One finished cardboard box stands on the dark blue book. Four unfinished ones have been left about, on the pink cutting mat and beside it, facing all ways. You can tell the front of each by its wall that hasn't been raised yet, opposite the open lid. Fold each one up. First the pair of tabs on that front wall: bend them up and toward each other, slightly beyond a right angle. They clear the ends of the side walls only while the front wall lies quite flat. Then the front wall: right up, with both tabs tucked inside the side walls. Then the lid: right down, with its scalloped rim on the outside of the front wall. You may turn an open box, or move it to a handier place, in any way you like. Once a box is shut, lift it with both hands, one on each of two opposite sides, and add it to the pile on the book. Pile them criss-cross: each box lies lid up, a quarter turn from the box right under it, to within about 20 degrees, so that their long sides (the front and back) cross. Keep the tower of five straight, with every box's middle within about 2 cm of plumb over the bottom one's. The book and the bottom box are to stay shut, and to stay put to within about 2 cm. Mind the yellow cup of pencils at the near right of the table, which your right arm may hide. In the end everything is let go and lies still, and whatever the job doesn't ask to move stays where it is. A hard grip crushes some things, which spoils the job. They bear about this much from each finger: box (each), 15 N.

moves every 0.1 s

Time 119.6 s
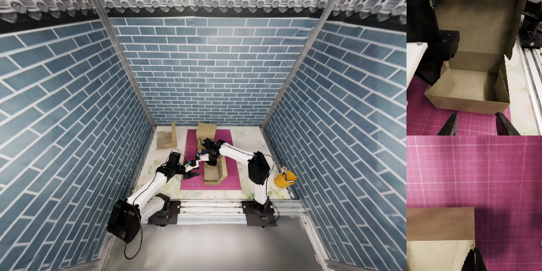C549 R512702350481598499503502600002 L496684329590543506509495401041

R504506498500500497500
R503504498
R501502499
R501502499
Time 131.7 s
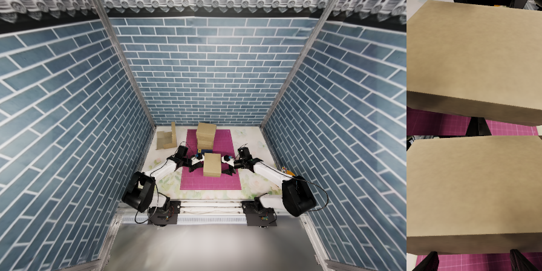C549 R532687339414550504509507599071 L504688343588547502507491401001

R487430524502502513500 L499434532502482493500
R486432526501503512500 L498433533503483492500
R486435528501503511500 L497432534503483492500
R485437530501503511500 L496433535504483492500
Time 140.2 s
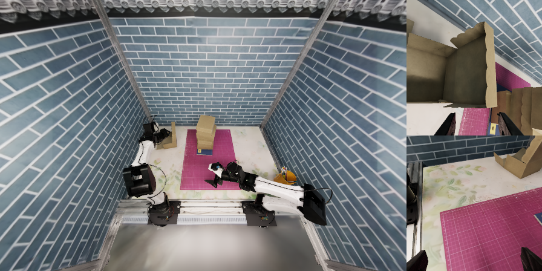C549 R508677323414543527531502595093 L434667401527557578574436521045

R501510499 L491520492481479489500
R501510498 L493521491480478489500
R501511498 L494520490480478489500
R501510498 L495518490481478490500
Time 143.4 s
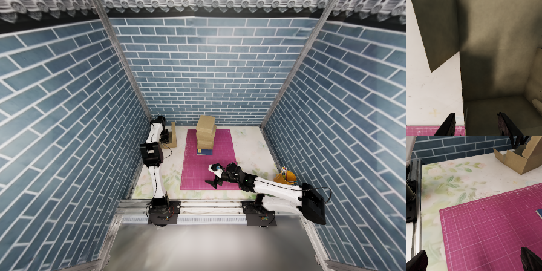C549 R508679322414544527532504595093 L425696404494598517476482595045

L505505486493499499500
L503504489494499500500
L501503493496499500500
L500502496
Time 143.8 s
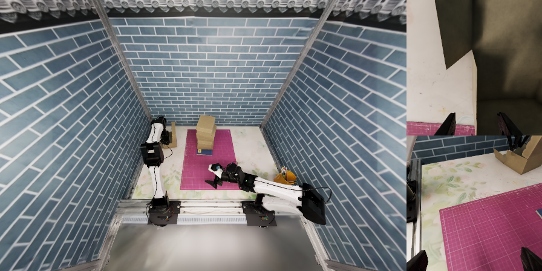C549 R508679322414544527532504595093 L426697401495599512475488596045

hold
hold
L499499501
L499499501
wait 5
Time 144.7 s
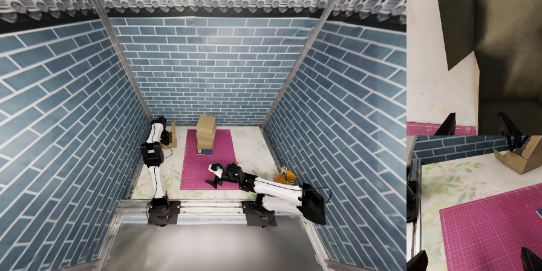C549 R508679322414544527532504595093 L426697401495599511475488596045

L501509502498500500500
L502520503495500499500
L501529504494500499500
L501534503493500498500
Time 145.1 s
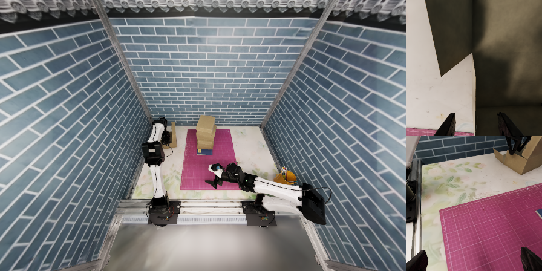C549 R508679322414544527532504595093 L426703402495600508475491596045

L501528500494500498500
L501521501496500498500
L500511502
L501506501
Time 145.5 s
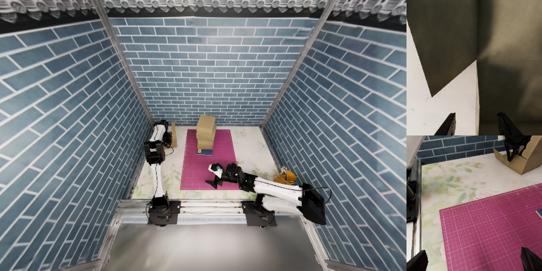C549 R508679322414544527532504595093 L426709402495600503475496597045

L501503501499500499460
L501502501499500499460
L501502501499500499482
L501503499
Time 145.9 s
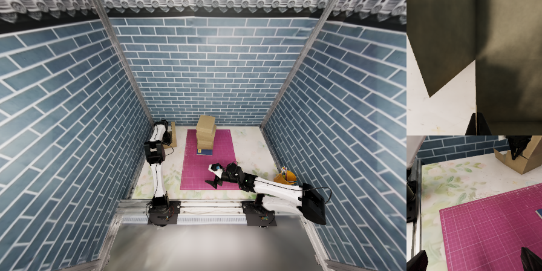C549 R508679322414544527532504595093 L426708403495600504475495597002

L501503498
L501503498
L496497492498501499500
L492491486498502499500
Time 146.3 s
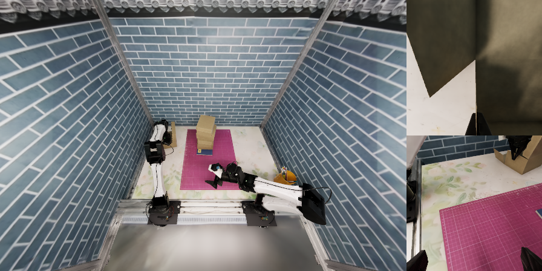C549 R508679322414544527532504595093 L426709403495600504475495597002

L486483477497504499500
L480474469497506499500
L479471470497505499500
L485473478499519499500
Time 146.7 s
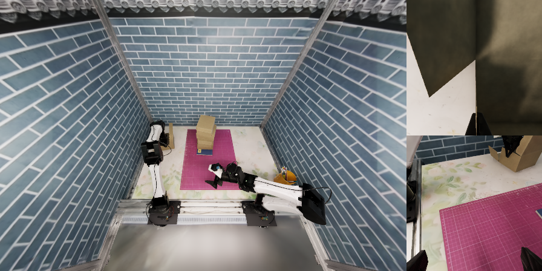C549 R508679322414544527532504595093 L420706397497600499478500598002

L495479488501533499500
L500484493502551499500
L502485495502562499500
L501484496503569499500
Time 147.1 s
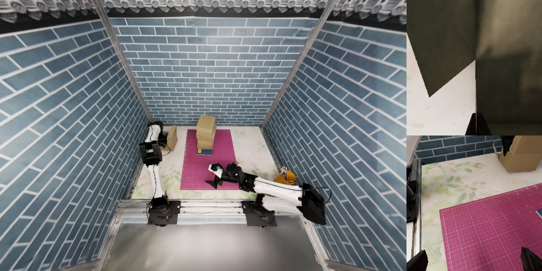C549 R508679322414544527532504595093 L420706395499600498521502598002

L501483498503572498500
L501483498503573498500
L501482499504574498500
L501482500504572498500
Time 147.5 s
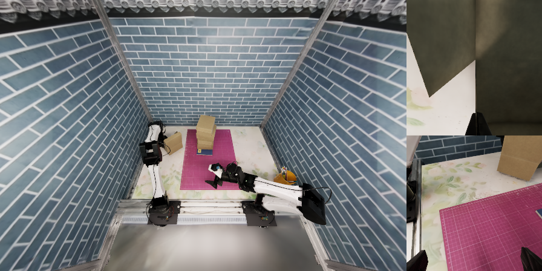C549 R508679322414544527532504595093 L420706394501600497578501563002

L501482501505570498500
L500482501505562499500
L500482502505554499500
L502483505506542496500
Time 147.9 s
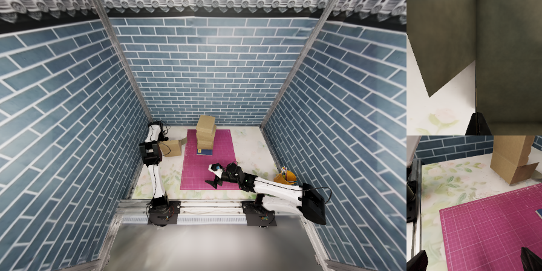C549 R508679322414544527532504595093 L421706393503600495599497511002

L504483509506534493500
L504482511506530492500
L506485511506530491500
L506493505503530490500
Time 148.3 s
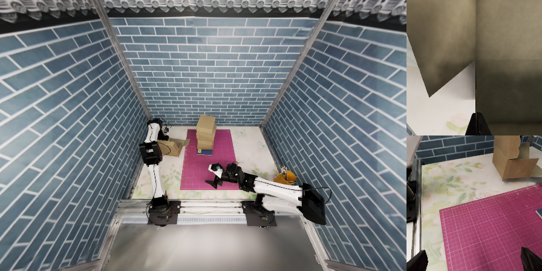C549 R508679322414544527532504595093 L422701396508600499598492481002

L506496501502530490500
L508494500503530490500
L510492499504530489500
L512490499505530489500
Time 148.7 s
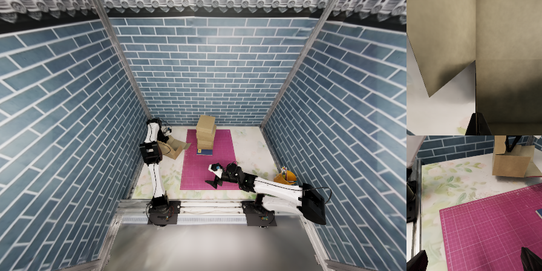C549 R508679322414544527532504595093 L423700396515599496588485455002

L514489499505529489500
L516487496506529489500
L519485494506530489500
L523484491507530489500
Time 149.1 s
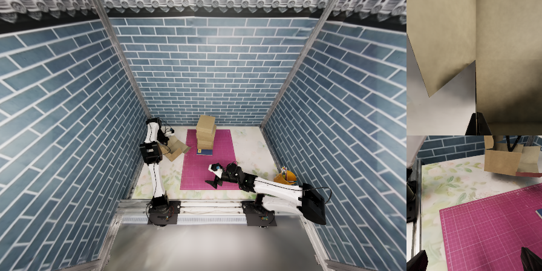C549 R508679322414544527532504595093 L426699394522597493571480433002

L527482489507531489500
L529478488509530490500
L531472489512530491500
L534468490516529491500
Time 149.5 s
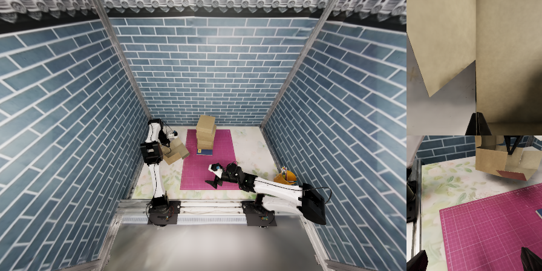C549 R508679322414544527532504595093 L432698390527596488549476416002

L535468494519529492500
L539472491519528492500
L543477489518528492500
L533482492515520493500
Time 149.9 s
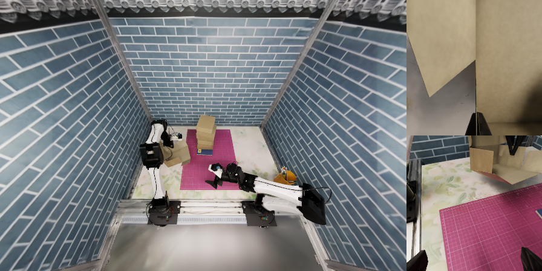C549 R508679322414544527532504595093 L443694384529595490524482405002

L534485493514519493500
L536488491514518493500
L535489489512517493500
R494500500500502501500 L540488486512518493500
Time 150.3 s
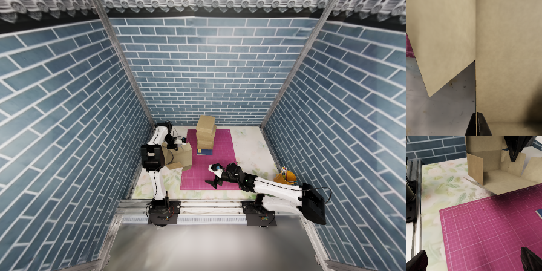C549 R508679322414544527532504595093 L452695379530595490507487401002

R487499500500504502500 L542489487513518492500
R483498500501505503500 L541492484511518491500
R478499497500505503500 L541493482510518491500
R477495496500505504500 L538494484510516491500
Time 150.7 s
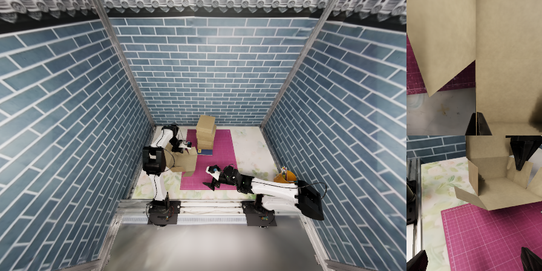C549 R504682320415545528533503594093 L463697373531594488489491401002

R476493495500504504500 L534494484509514491500
R478489498501504505500 L530492487509512491500
R482485502501504506500 L522490493508509492500
R486488501501502505500 L518491493506507493500
